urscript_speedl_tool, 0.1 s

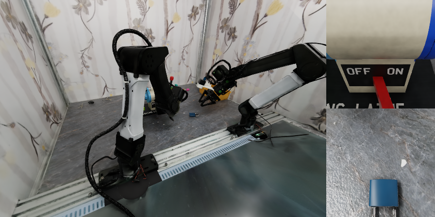R 226 338 689, -72 70 2, 6 4 100, 53. L -20 373 697, -38 42 83, 91 0 41, 39. Camera 430, 0 48 88, 100 0 0

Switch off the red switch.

speedl(in_tool([0.000, 0.000, 0.000, 0.00, 0.00, 0.00]), a=5) # right
rq_move(111) # right
speedl(in_tool([0.002, 0.004, 0.062, 0.00, 0.00, 0.00]), a=5) # left
rq_move(147) # left
